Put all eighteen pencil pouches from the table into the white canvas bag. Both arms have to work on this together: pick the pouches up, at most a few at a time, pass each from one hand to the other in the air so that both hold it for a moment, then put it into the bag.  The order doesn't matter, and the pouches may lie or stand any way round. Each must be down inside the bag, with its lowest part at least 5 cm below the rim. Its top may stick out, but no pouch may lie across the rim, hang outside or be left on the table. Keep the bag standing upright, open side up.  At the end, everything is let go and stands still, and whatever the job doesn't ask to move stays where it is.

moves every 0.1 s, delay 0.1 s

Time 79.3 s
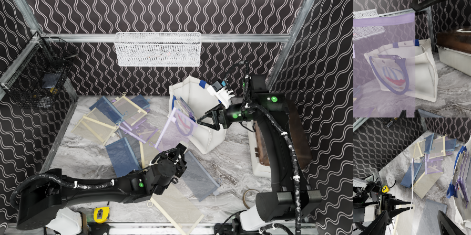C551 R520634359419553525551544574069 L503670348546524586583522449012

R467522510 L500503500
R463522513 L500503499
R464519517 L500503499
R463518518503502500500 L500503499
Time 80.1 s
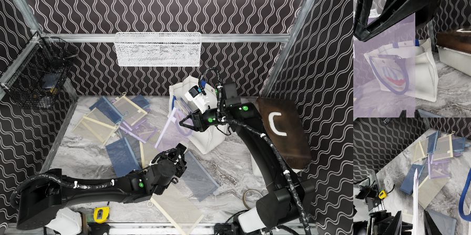C551 R503644363418553524550544575026 L503670348546524586583522449012

R497505504499501500479 L500502500
R497505503 L500502500
R497505503 L500502500
R497504502
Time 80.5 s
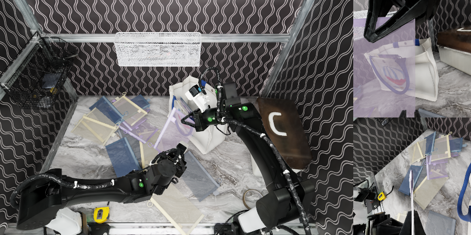C551 R503644364419553525552544573003 L503670348545524586583523450012

R498503502
R498503501
R499502501
L501499499
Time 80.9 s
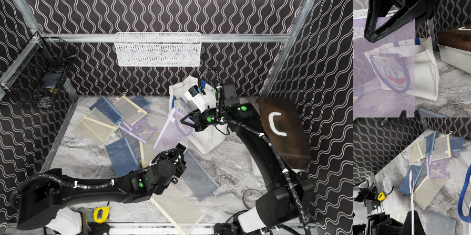C551 R503645364419553525552545573003 L502671348545524586583523450012

L501499499
L502498499
L502498499500501500522
L502498499500501500522
L502498499500501500518
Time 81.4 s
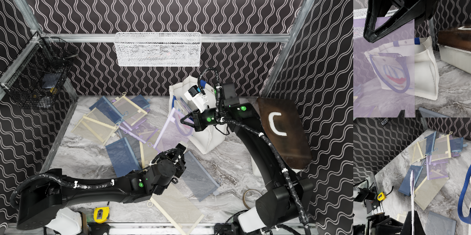C551 R503646365419553525551544573003 L502671348546525585583523449024

R501499497 L500498501
R501497497 L499498501
R501497497 L499498501
R502484498504502498498 L492495489
R503470500508505497498 L484492477
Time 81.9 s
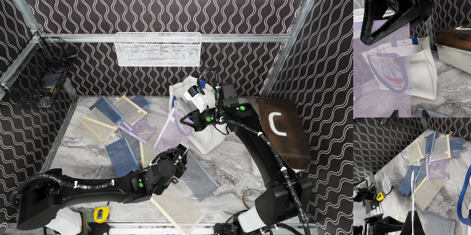C551 R502646365419553525551544574002 L503671348547525585582523448033

R504456502511507496498 L471495480498494498507
R505448504514509496498 L460502490495487497507
R507449504513510496498 L453513508492480496500
R508453503512511495498 L450523516489477497500
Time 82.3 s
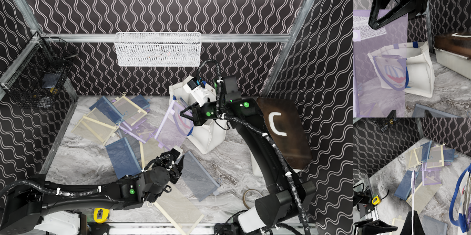C551 R502635366422552534555534576002 L498666341546523586584518450040

R509455504511512495498 L448527521488476497500
R509456505511512495498 L446526523488475496500
R511460510510513495498 L446525522489475496500
R512465513510514494498 L447525520489476496500
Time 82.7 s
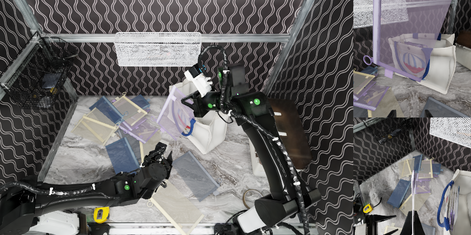C551 R503619366427548548562519576002 L486671347529530591594509467040

R515468518511515493498 L447525519489476496500
R517469520512515493498 L446524519489476495500
R522473526511514494498 L446523518489476495500
R525478530510512494498 L447521517489476495500
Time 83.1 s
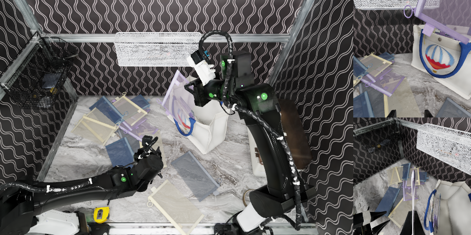C551 R506607371435544562571506570002 L473676354512539591599500487040

R528487534509510495498 L449519516489476495500
R531494538508510495498 L452517516490477494500
R530499537508509495498 L455516516490478493500
R528495538510507496498 L455519516489478494500
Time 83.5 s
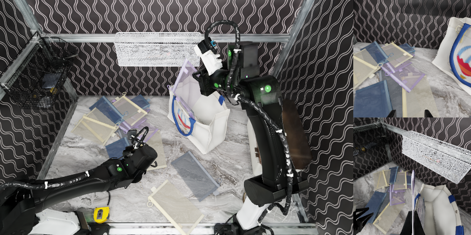C551 R513604380443542570577498564002 L458680360493547588599493511040

R527492538512506497498 L456521515488478494500
R527491539513506498498 L457523515487479495500
R517491528510504499498 L457524514487478495500
R508492517507501500498 L456523513486478494500
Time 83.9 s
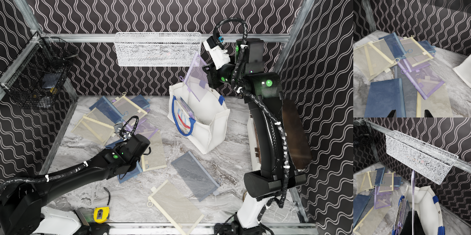C551 R522605391450539577581490558002 L445684367479555580593487534040

R502492510505500500498 L457523512486478494500
R501492506504500501498 L456523511486477494500
R501491504504500501498 L457523510486479494500
R502490504504500501498 L457524510487481495500
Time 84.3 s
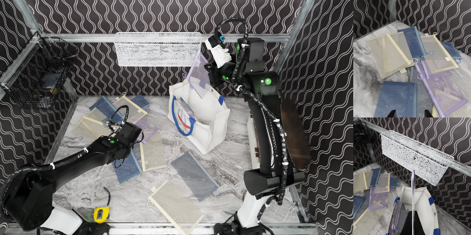C551 R523606393451538578581488557002 L433688374467565568582484555040

R501491503504500501498 L457523509487482495500
R500493502 L458523509487483496500
R501497501 L459522510487483495500
L459522509487482495500
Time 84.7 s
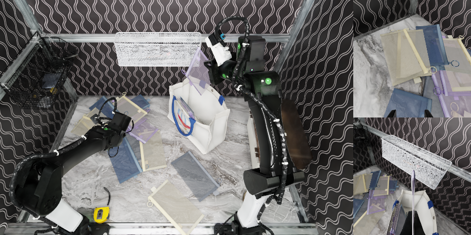C551 R522603394450535579581487557002 L420693380460573555569485571040

L471518502489487497500
L474518500489488497500
L475518498489489498500
L474517501489488497500
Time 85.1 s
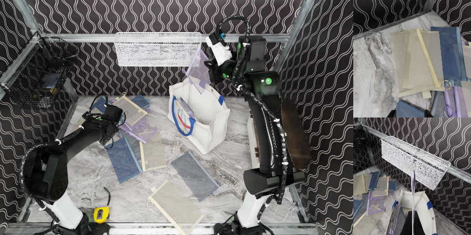C551 R523603394450535579581487557002 L411696385457579545558486580040

L477515497490490499500
L481514495491492499500
L484513493491493499500
L483513495491492499500
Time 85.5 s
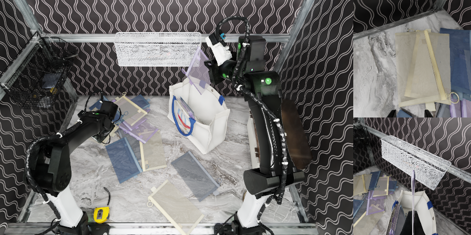C551 R523603394450535579581487557002 L406698387457582538551488585040

L483513495491492500500
R500499498 L485513494491493500500
R501499498 L486513492491494500500
R501498498 L485513492492493500500
